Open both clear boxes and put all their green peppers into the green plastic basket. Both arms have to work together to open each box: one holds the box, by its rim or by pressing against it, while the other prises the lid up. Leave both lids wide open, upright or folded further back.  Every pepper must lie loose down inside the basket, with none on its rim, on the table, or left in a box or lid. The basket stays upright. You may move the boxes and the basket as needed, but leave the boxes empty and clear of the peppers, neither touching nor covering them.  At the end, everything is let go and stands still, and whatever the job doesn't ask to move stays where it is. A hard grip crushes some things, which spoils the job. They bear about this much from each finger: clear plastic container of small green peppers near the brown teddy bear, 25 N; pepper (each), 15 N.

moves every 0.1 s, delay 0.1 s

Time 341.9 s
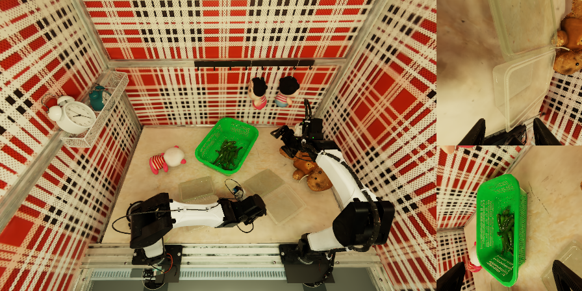C551 R568658384461563567562572469094 L545695318562570536561428534052

L504483499501499496500
L505483499501499496500
L504484500501499496500
L503489501501499497500
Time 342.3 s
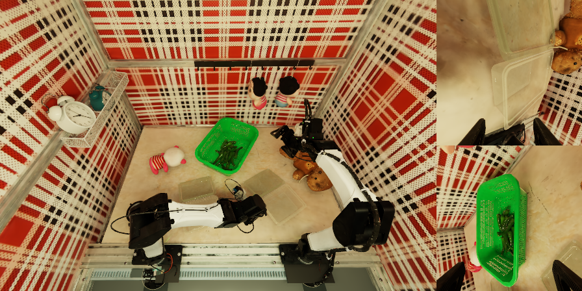C551 R568658384461563567562572469094 L546692317563568537559427534052

L501496501
hold
hold
hold
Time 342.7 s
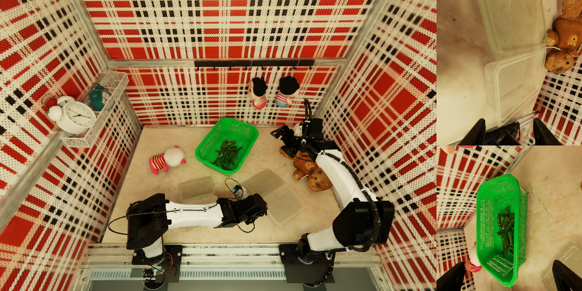C551 R568658384461563567562572469094 L546691318564567538558426534052

hold
hold
hold
hold
